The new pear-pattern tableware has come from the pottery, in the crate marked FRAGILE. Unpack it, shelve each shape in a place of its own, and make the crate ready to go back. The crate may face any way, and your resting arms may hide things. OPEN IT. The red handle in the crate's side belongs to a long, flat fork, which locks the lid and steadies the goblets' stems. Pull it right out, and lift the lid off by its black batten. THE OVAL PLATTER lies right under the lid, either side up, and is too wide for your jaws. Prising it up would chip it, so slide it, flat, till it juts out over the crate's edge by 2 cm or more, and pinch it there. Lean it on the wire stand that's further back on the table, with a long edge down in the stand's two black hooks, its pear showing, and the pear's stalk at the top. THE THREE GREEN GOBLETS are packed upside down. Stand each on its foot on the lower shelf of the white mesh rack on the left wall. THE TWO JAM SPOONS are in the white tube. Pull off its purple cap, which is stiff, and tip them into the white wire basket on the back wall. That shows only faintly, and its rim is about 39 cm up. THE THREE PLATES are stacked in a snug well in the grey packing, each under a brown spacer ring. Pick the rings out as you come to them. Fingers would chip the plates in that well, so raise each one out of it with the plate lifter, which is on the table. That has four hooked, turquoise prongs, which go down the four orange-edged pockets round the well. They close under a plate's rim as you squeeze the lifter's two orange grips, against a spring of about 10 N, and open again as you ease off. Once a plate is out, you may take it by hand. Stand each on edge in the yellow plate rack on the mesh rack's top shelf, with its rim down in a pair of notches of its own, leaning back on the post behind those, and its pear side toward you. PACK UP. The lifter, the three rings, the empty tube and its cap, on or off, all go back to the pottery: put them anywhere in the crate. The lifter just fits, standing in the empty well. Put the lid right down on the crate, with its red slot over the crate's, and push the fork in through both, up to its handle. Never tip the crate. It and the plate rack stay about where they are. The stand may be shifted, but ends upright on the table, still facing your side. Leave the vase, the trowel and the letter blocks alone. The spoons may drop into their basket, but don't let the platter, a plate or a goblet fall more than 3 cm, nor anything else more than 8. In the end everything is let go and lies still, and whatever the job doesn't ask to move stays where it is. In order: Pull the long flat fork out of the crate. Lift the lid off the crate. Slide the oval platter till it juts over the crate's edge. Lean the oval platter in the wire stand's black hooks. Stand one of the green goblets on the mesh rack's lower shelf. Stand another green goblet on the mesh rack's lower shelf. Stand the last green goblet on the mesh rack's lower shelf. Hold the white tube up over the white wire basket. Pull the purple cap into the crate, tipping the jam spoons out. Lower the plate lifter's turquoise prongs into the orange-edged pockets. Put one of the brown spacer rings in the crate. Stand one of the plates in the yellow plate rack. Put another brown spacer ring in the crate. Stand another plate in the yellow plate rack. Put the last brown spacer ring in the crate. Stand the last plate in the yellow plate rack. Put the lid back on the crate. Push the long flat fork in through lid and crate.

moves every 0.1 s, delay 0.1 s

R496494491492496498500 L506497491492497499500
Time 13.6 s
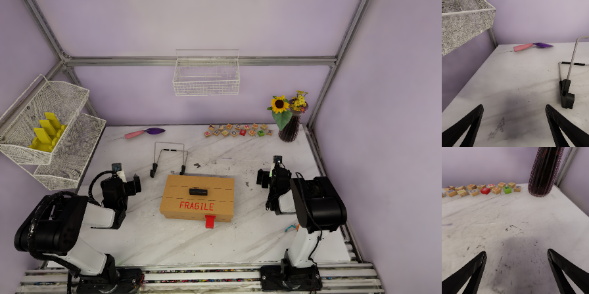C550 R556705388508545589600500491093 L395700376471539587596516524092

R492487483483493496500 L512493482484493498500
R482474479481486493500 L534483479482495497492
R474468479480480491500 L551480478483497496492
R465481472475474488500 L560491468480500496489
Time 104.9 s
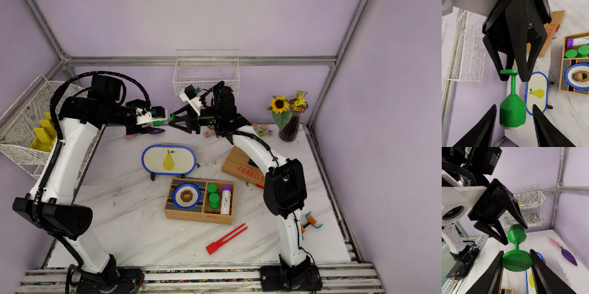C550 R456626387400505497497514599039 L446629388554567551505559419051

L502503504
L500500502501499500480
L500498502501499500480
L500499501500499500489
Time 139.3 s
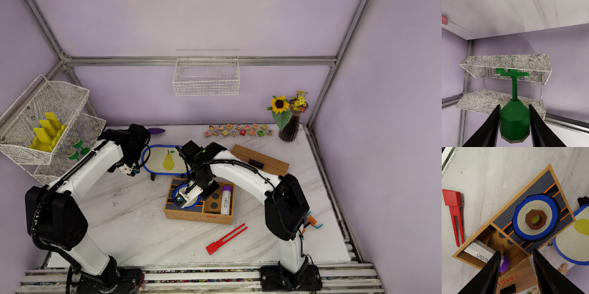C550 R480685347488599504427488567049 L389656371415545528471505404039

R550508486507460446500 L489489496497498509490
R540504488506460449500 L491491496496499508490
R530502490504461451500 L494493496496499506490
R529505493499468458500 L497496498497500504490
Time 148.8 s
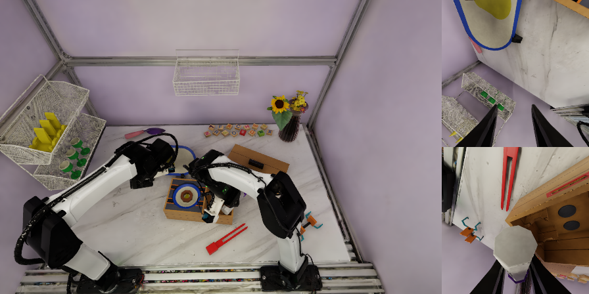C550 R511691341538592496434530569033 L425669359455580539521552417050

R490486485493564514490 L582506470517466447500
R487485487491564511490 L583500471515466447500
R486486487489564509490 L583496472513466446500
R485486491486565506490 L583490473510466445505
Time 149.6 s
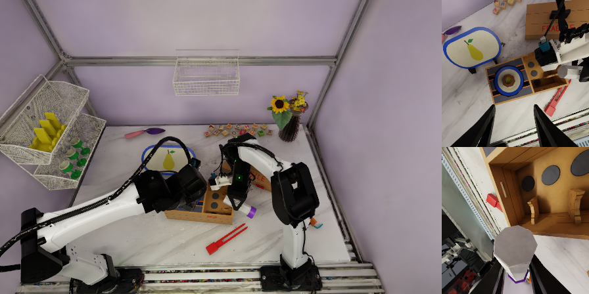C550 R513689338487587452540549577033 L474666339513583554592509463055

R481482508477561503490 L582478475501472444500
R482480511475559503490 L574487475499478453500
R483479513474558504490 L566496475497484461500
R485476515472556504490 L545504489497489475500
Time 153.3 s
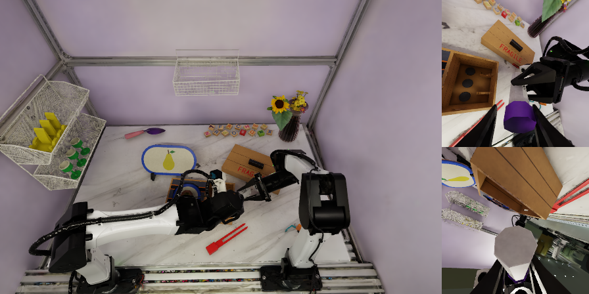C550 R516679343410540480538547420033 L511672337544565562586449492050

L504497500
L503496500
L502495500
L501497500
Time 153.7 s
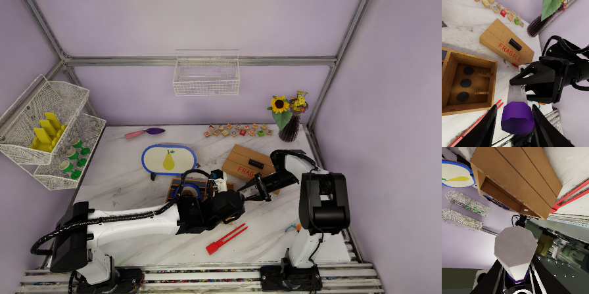C550 R516679343410540480538547420033 L512672337545565561585449491050

L500498500
hold
hold
L500499500500500499472
L500499500500500499472
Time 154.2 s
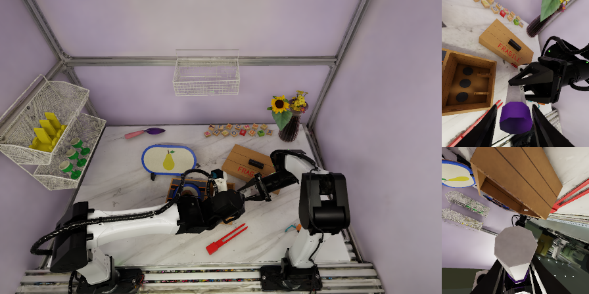C550 R516679343410540480538547420033 L512671337545564561585448491044

L500499499500500500485
L499499499500500500485
L499500499500500500485
L496497496
L493495493
R502503502500499500490 L492492492
R504505504 L490489491
R505508506 L491491492
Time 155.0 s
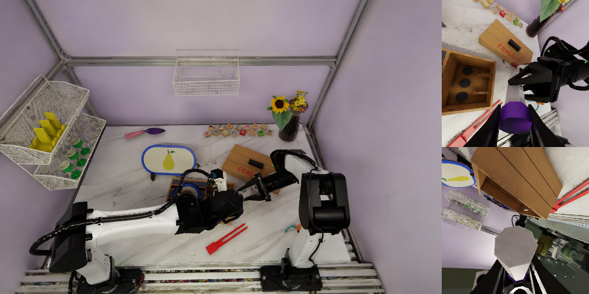C550 R516679343410540480539547420033 L512670337546564561585448491038

R505511507 L492493493
R505510507 L492493493
R505509507 L492492493
R505507506 L493492494
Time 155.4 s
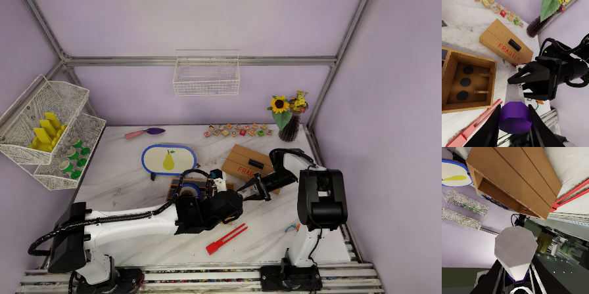C550 R516680343410538477540545420033 L511670336546565561585448492038

R504506505 L493493495
R503506504 L495496498
R503506504 L496500500
R502505503 L498503501
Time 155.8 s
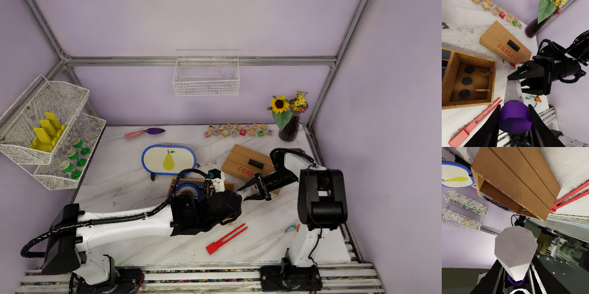C550 R517681344411539478540546421033 L510667335546564561585447491038

R502503502 L499503500
L500503500
L500503500
L500503500
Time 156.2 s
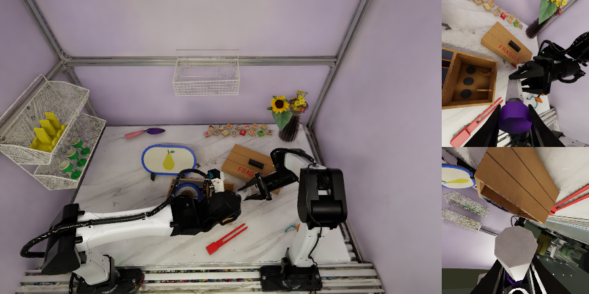C550 R517682345411540479540547421033 L510668335546564562585448491038

L500503500
L500503500
hold
hold
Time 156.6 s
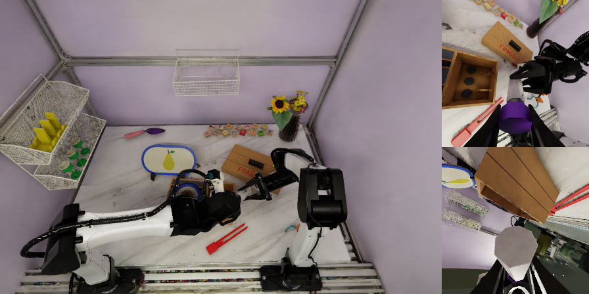C550 R517682345411540479540547421033 L509668335545564562585448492038

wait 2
R501501513496504496490
R503502526492508493490
R497486544496511488490 L497501492500513507490
R491470554500512485490 L493502484501525516490
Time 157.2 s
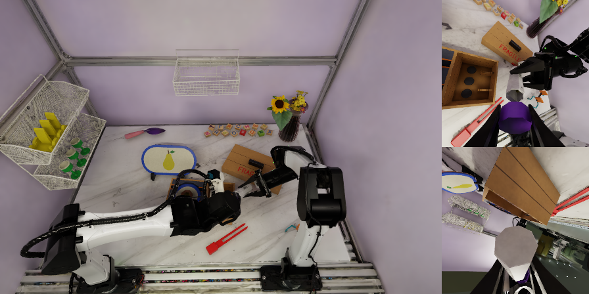C550 R518681350412543481539543419033 L509668335545564562585449491038

R488455561507516483490 L487507494501536524490
R487449563510519481490 L482510507502542529490
R491445563513525481490 L478513520502545532490
R495439567518530482490 L479513521502548533490
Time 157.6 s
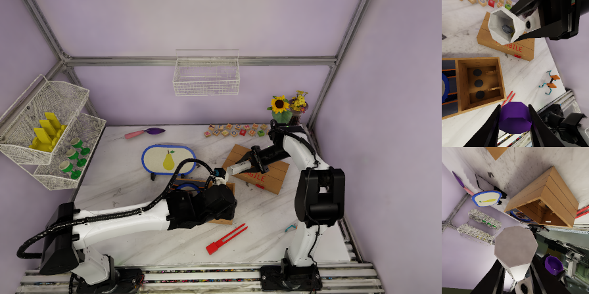C550 R515669369418558497535545418033 L505671336546574549588468466038

R500433569523533485490 L483517515501552534490
R503429570527535488490 L482523511499553536490
R506429574530536491490 L479524511498553536490
R507430576533537494490 L477522512498552536490
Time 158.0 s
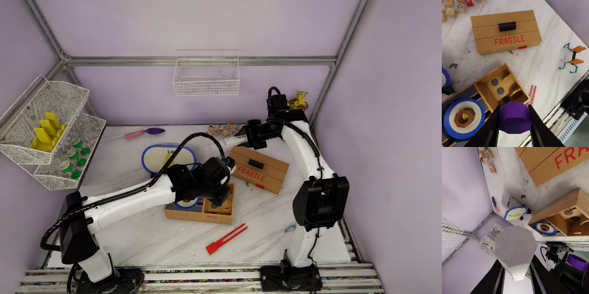C550 R514651388433568530521556420033 L500674346538586534572496430037

R509423576537536497490 L474520514498551536490
R510418576540536499490 L473519514497551536490
R511411576544536501490 L480517519499547533490
R512408576547536503490 L486516524500543529490
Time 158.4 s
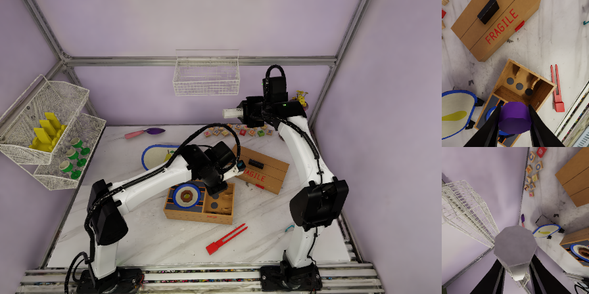C550 R516633407452557567503578437033 L497678354521595523531516406037

R509408572550535503490 L490522519500533523490
R506405567553534504490 L490528512498525518490
R494421559551526500490 L487528501496516513490
R483435551548519495490 L489524496496510509490
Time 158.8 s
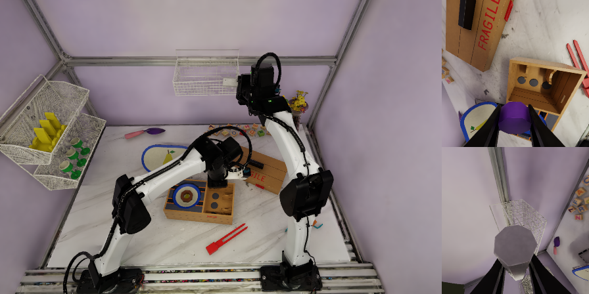C550 R516616429477525594493596473033 L498683361509597522497522403037

R488448537541510486490 L490520494495505506490
R496453525536503480490 L492516493496503504490
R506452512533498473490 L496508496497502502490
R508448503533494469490 L497504497497501501490
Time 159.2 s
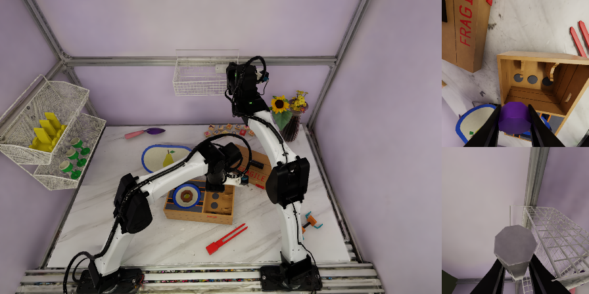C550 R510612444485501599509600501033 L495689359504598519490519402037

R507453500532493466490 L498499498
R500460498531492465490 L498499497
R490470496531492464490 L498499497
R485476495530492463490 L498499497
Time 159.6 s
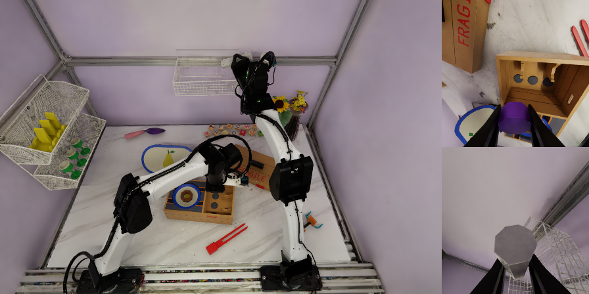C550 R515605446476486596540589523033 L495690360503598519490519402037

R484481493529492462490 L498499497
R485485493528494461490 L498499498
R486484491527495461490 L498499499
R486484490526496461490
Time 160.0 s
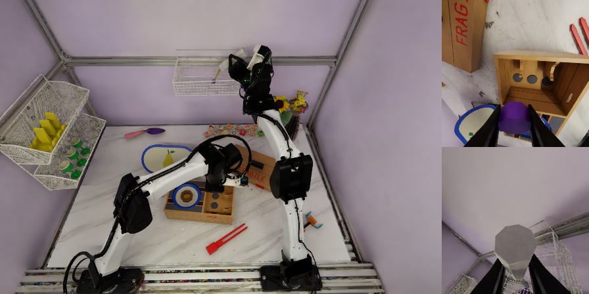C550 R511604446461481590566563542033 L495690359503598518489519402037

R486477487525496466490
R488472485524497471490
R492476488518498482490
R496483493513499490490
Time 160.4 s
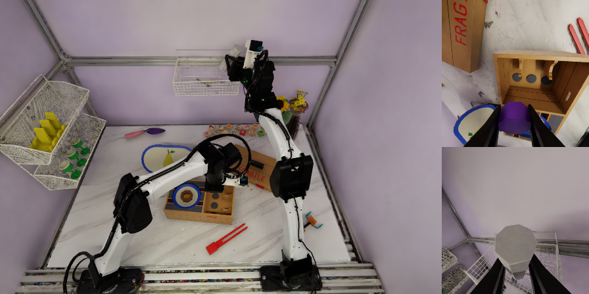C550 R507600444450479584579529554033 L495689359503598517489517402037

R498490497508499495490
R499491498506500498490
R500490498505500500490
R500489497505500501490
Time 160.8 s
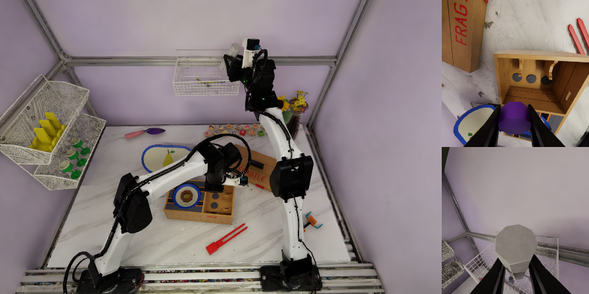C550 R506599443447479582580521557033 L495689359503598517490517402037

R500489497505500501490
R500490497505500502490
R500491498504500501490
R500494498
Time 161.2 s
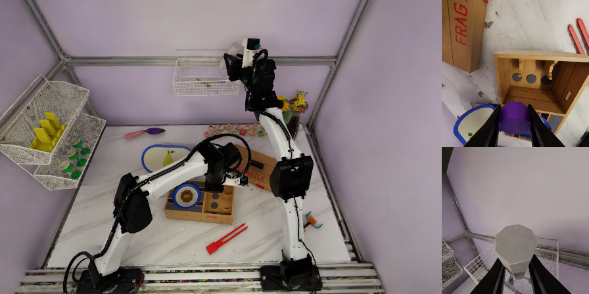C550 R506598443447477582580519557033 L495689359503598517490517402037

R500498499
hold
hold
R500502501
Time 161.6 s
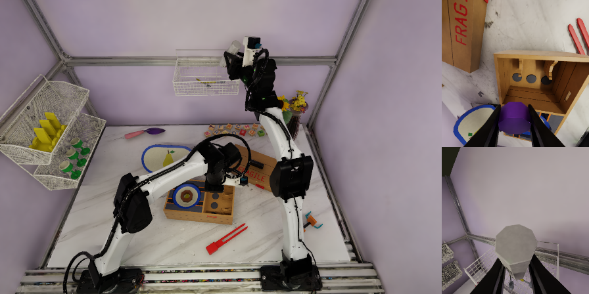C550 R506596442447475581580518558033 L495689359503598517490517402037

R500502501
R500502501
R500502501
R500502500
R500502501
R500502501
R500502501 L503511503502500498490
L505521506504500496490
L503534504503500497490
L501535502502500498490
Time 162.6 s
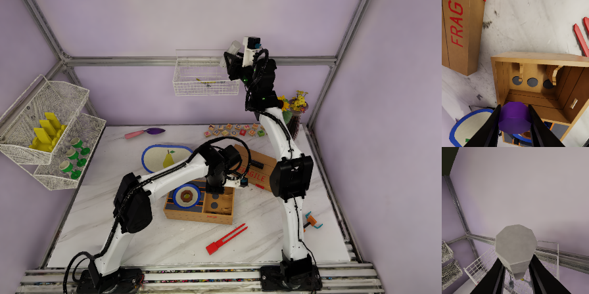C550 R506596442447475581580519557033 L495695359503598517489517402037

L503527504503500497490
L504524504503500497490
L500525501501500499490
L496528498499500502490
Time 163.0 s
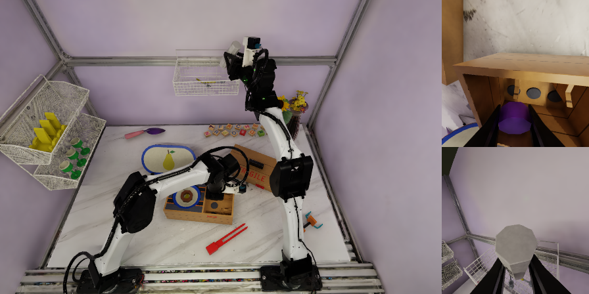C550 R506597442447475581580519557033 L495705359504598518490518402037

R505503501492501514490 L496519498499500502514
R510505503485503528490 L497512498500500501508
R500511492484503516490 L497506498500500501505
R490505477488502499490 L496503498
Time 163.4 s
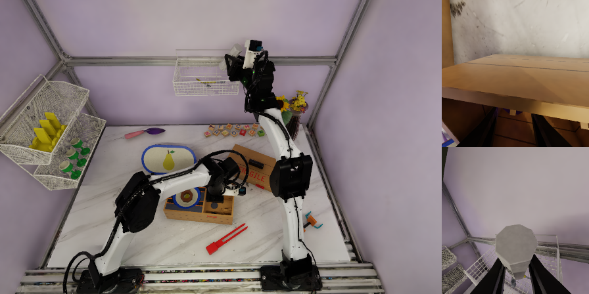C550 R508603445451479585578533553033 L495709359504598517490518402046

R479488448499498475490 L489485493498500504500
R470486429504494458490 L483468487496500506500
R471497422507491447490 L488447491497500504500
R475510423509490442490 L495431498501500499500
